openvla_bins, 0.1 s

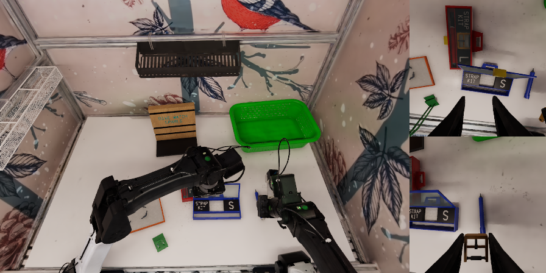R 208 235 815, -13 18 98, 99 6 12, 38. L 7 182 804, -2 41 91, 98 -15 9, 44. Camera 876, -1 -63 -77

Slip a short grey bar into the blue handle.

125 127 127 128 126 129 0 121 127 127 126 124 122 107
